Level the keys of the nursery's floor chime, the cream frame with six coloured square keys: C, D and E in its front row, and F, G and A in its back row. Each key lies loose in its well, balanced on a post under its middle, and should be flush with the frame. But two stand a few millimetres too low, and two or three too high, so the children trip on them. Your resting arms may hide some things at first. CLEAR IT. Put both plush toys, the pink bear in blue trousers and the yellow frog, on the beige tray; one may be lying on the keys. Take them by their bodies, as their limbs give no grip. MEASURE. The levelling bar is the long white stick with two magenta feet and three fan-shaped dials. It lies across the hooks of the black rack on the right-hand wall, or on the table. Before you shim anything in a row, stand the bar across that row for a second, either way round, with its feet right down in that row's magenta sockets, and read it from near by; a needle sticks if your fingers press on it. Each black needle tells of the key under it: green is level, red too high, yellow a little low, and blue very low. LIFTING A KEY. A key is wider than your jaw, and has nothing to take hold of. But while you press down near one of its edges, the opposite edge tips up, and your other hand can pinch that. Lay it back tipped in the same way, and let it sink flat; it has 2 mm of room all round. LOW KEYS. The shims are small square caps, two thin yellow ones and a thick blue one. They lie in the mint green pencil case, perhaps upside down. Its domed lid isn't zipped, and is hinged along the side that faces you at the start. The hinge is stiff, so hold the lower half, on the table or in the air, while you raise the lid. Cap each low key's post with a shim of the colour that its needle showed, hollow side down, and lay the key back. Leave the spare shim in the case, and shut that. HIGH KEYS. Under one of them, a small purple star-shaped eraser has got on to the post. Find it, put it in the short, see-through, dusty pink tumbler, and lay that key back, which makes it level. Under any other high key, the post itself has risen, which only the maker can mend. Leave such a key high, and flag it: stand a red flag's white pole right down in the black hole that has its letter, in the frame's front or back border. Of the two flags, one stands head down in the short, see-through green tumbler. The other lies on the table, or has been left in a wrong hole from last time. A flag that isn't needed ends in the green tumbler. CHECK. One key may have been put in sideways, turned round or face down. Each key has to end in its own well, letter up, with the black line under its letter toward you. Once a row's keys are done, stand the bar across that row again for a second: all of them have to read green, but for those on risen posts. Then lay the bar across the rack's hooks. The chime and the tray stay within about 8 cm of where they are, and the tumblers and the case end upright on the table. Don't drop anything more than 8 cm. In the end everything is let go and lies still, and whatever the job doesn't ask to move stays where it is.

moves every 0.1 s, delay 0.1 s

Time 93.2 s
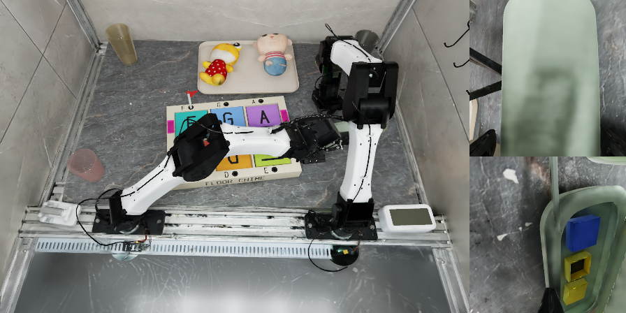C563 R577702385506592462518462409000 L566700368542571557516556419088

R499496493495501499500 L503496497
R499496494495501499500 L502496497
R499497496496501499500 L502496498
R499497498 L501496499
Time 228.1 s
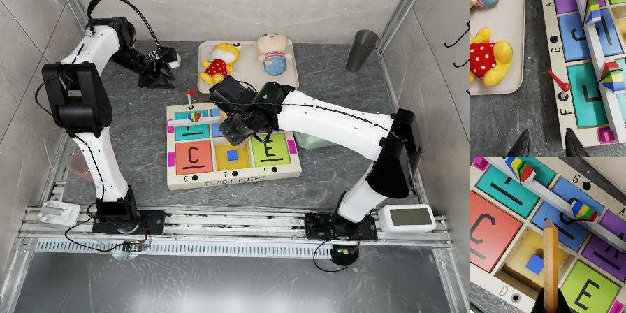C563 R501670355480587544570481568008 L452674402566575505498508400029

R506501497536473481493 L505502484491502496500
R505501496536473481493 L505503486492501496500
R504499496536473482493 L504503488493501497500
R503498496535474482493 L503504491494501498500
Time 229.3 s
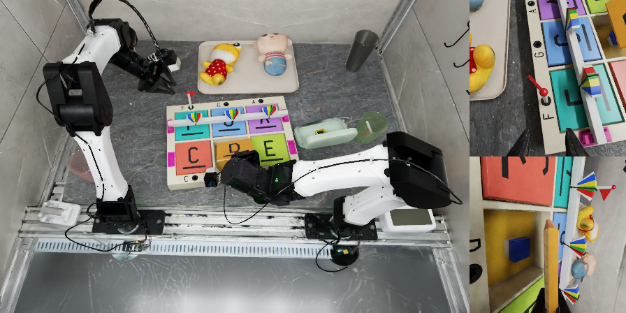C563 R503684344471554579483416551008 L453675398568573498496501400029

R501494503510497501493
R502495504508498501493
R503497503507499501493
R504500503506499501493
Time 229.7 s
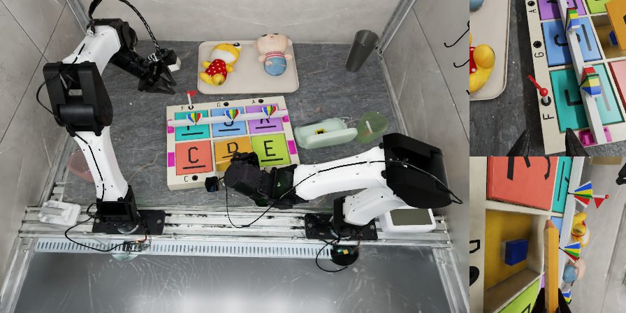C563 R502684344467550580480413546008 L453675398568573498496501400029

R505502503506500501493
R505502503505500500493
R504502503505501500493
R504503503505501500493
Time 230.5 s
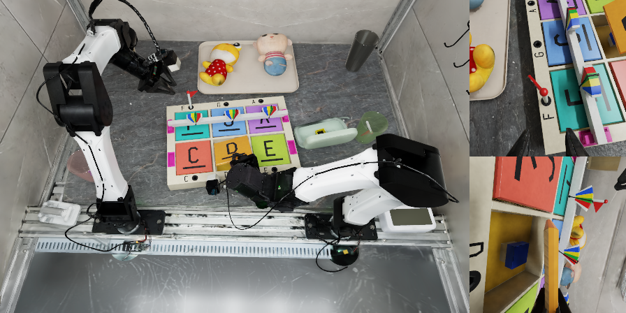C563 R501686344466548581477412542008 L453675398568573498496501400029

R506499502503502501493
R506499502503502501493
R505499502
R503498502
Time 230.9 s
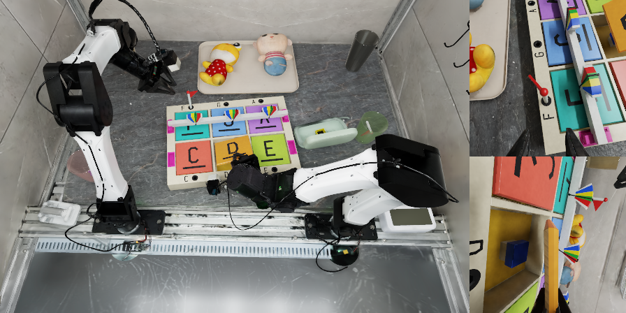C563 R502686344467547582477412541008 L453675398568573498496501400029

R501497501
R501498500
hold
hold
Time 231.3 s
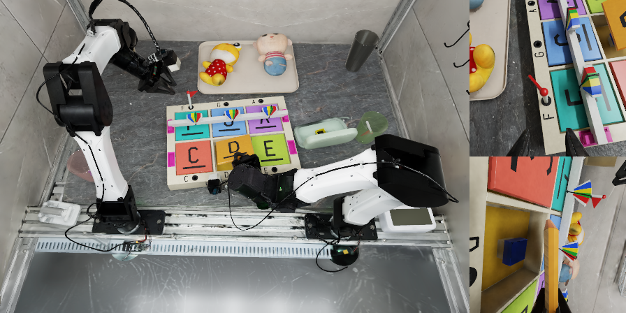C563 R503686345467545583478411540008 L453675398568573498496501400029

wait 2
R499501501
R498504502501499501493
R498508502
R498511502
R494513502
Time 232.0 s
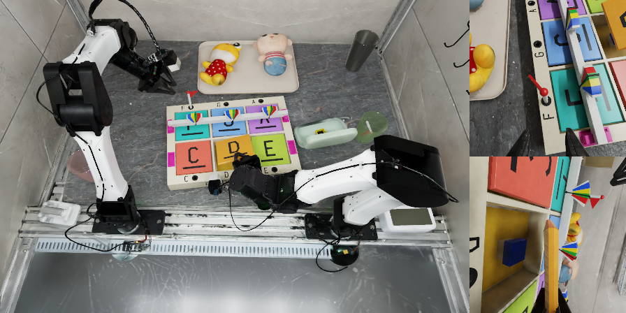C563 R503686345466544583479410539008 L453675398568573498496501400029

R491513501
R491512502
R492509502
R493507502500501503493
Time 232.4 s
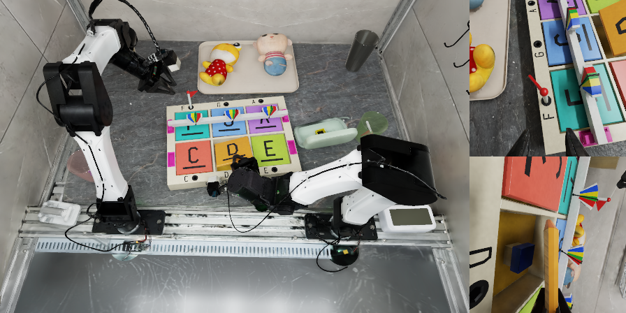C563 R502690345466544583478410539008 L453675398568573498496501400029

R494507503499502504493
R497509504499503507493
R499510504498504509493
R499510504497504509493
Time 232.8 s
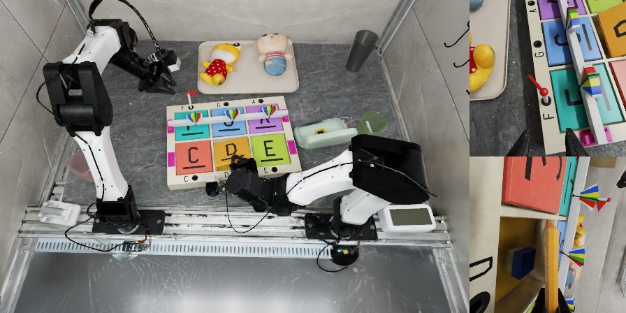C563 R501692345466542584482409538008 L453675398568573498496501400029

R499510504497504509493
R500510504497504510493
R500511504497504510493
R500509504498503507493
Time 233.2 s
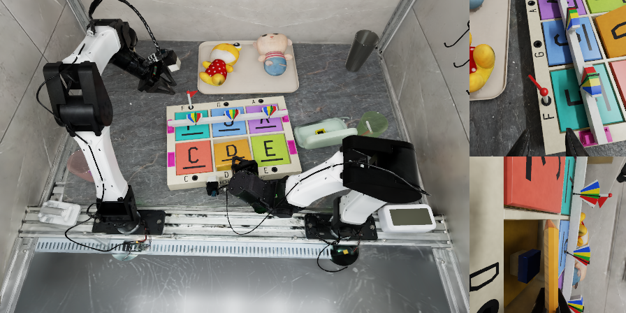C563 R501694346465541584490409540008 L453675398568573498496501400029

R499506504498503505493
R499504504498502504493
R499504504498502503493
R499504504499502502493
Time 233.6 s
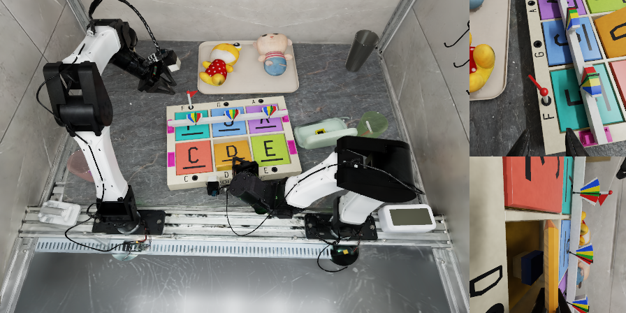C563 R501694346465540585493409540008 L453675398568573498496501400029

R499504503
R499504503
R499502502
hold
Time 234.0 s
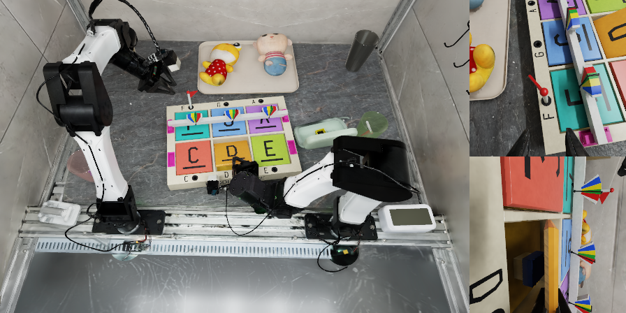C563 R501695346465540585495409540008 L453675398568573498496501400029

hold
hold
hold
hold
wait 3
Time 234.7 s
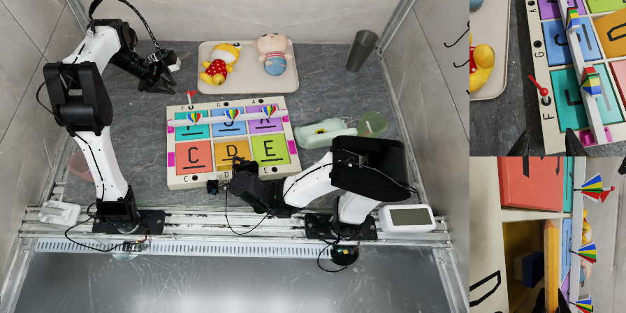C563 R501695347465540585495409541008 L453675398568573498496501400029

hold
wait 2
R500501499499499500514
R500501499499499500510
R501501500500499500508
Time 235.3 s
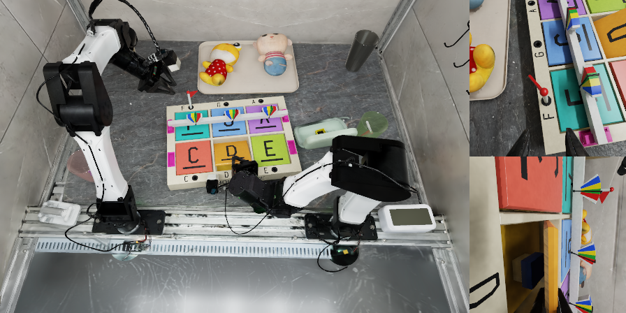C563 R501695347465540585495409541018 L453675398568573498496501400029

hold
hold
hold
R503502494
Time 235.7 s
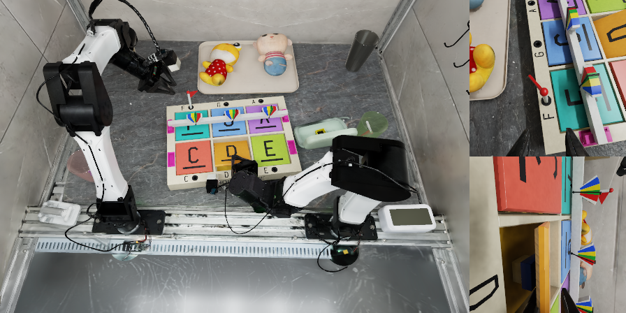C563 R501695347464540585496409541018 L453675398568573498496501400029

R505502488500501498500
R507501482
R509500478
R510487477
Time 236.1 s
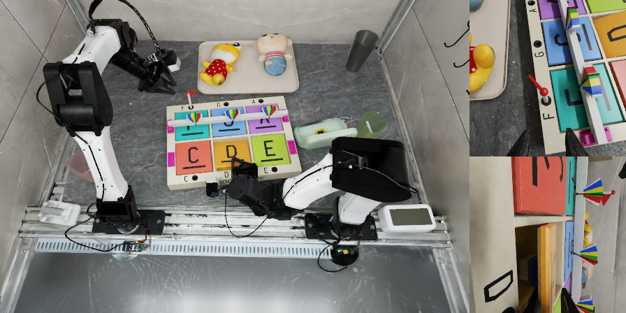C563 R501696344464541584494409541018 L453675398568573498496501400029

R511477478501503500500
R510478487501504501500
R508486495501504500500
R509497500501504498500
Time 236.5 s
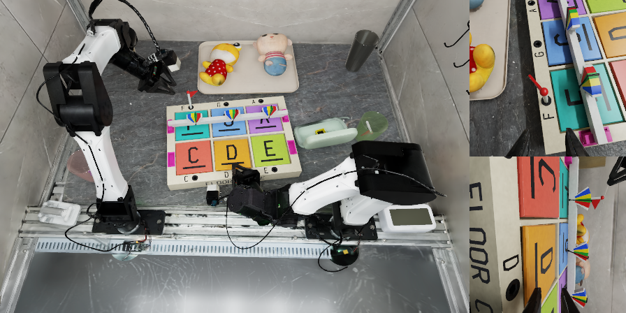C563 R501690337463540584496409542018 L453675398568573498496501400029

R507500500501503497500
R504497500
R503496499
R501495499
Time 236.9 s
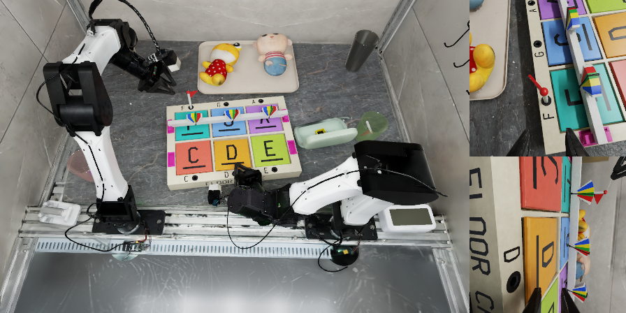C563 R503691337466541584494409542018 L453675398568573498496501400029

R500496499
R500496500
R499497500
R499498499
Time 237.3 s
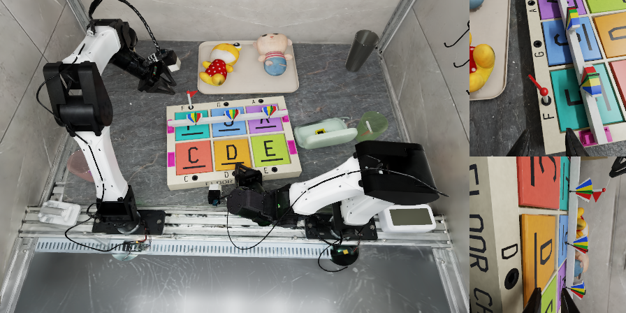C563 R503690337467540585495409541018 L453675398568573498496501400029

hold
hold
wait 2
R498509501495500499500
R497517503489499499500
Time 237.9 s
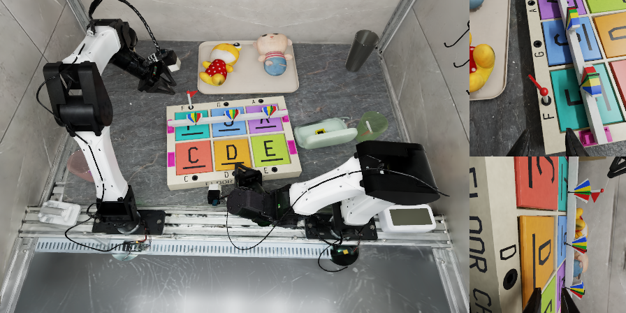C563 R503690337467540585495409541018 L453675398568573498496501400029

R496519505488499498500
R497520507489499497500
R498518506493498497500
R498516506495498497500
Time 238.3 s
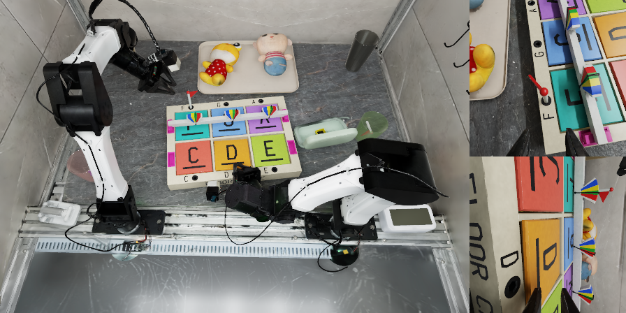C563 R502692339466547582497413549018 L453675398568573498496501400029

R498513506496498497500
R498511506497498497500
R498509506498498497500
R497507505499498498500
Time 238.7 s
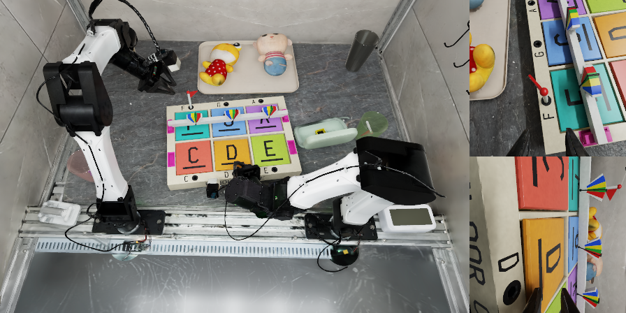C563 R502693340467549581496414551018 L453675398568573498496501400029

R497500500499498498500
R498493494499498498500
R500487489498498497500
R502481485
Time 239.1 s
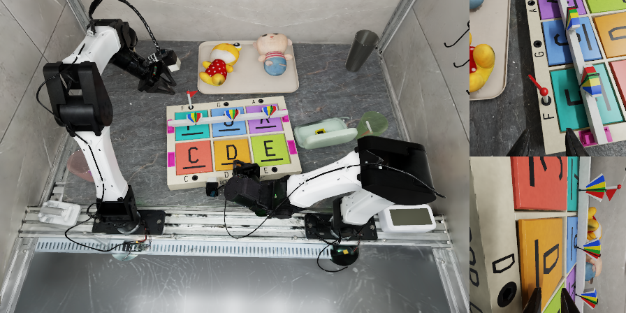C563 R502691340467549580495414551018 L453675398568573498496501400029

R504487489
R506498495499500497500
R508507500500501496500
R506507500500501496500
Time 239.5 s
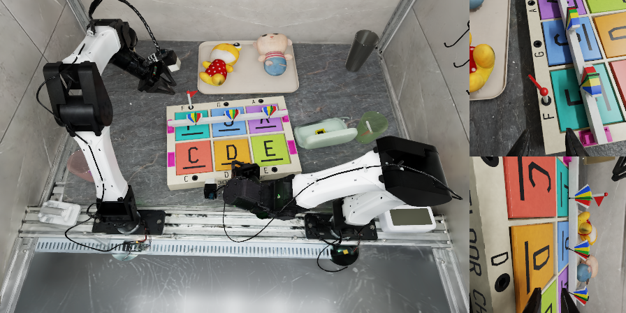C563 R501686337465549580496414552018 L453675398568573498496501400029

R505506501500501497500
R504506500
R503505500
R502505500
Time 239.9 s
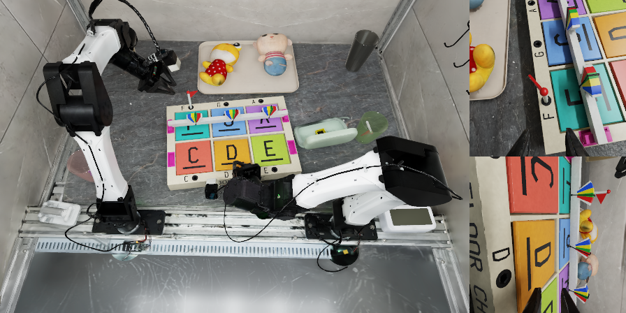C563 R502687337466550580495414552018 L453675398568573498496501400029

R502504500
R502504500
R502504500
R502504500
R502504500
R501503500
hold
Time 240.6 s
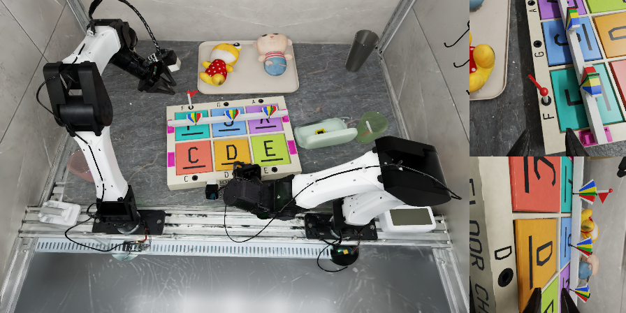C563 R502688337467551580494415552018 L453675398568573498496501400029

hold
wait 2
R504507501
R508515502
R507513502
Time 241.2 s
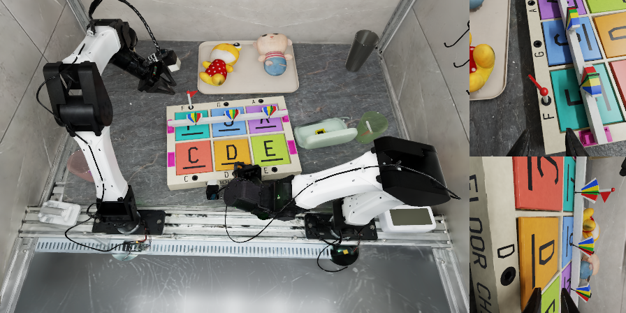C563 R504690337468551580493415552018 L453675398568573498496501400029

R504511503
R500507503501499503500
R501508503501499503500
R500506506
